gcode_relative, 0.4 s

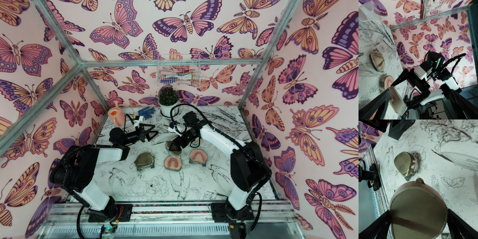R 301 -18 142, -6 68 -73, 74 -46 -49, 85. L 358 91 217, 29 -95 10, -25 3 97, 95. Camera -49 -48 798, 64 0 -77, -1 -100 -1

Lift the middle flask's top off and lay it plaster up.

T1 G91 G1 X23.1 Y-7.5 Z5.9 A9.8 B8.4 C-6.9 S59.7
T2 G91 G1 X-7.6 Y-12.1 Z-5.7 A0.4 B0.1 C-0.6 S95.4
